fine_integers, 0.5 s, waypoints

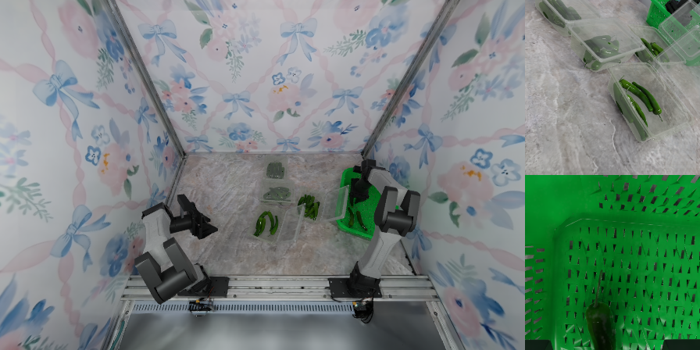R 384 -400 22, 21 -6 -97, -28 -96 0, 23. L 204 281 128, 45 -79 -41, -70 -60 39, 74. Camera -126 59 886, 62 1 -78, 1 -100 -1
38443,-40036,2213,30579,-4408,3458,2334,20360,28139,12775,20582,-6553,10190,7400

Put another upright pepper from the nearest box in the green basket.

28951,-34503,18303,30645,-3908,5411,3388,20383,28129,12799,20564,-6542,10200,7400
